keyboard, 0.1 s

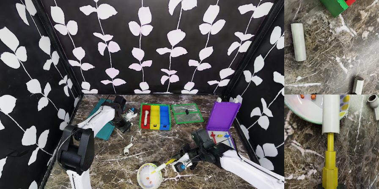R 156 738 264, -68 73 11, -41 -49 77, 14. L -103 749 439, 26 96 9, 71 -12 -69, 35. Camera 836, -1 72 70, 100 1 0

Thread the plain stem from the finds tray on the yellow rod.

R> x14 L> a2 f2 w2
